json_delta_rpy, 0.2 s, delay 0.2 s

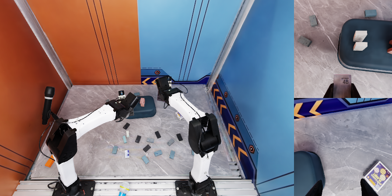R 482 -188 178, 66 -15 -73, -20 -98 3, 54. L 393 75 149, 63 14 -77, 20 -98 -2, 23. Camera -126 -65 872, 65 0 -76, 0 -100 -1

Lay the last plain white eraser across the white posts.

{"right": {"position": {"x": 0.2, "y": -1.9, "z": 0.5}, "rotation": {"roll": -0.3, "pitch": 0.1, "yaw": -0.1}, "grip": 0.59}, "left": {"position": {"x": 7.8, "y": -5.1, "z": 1.1}, "rotation": {"roll": -0.2, "pitch": -0.7, "yaw": -0.3}, "grip": 0.13}}
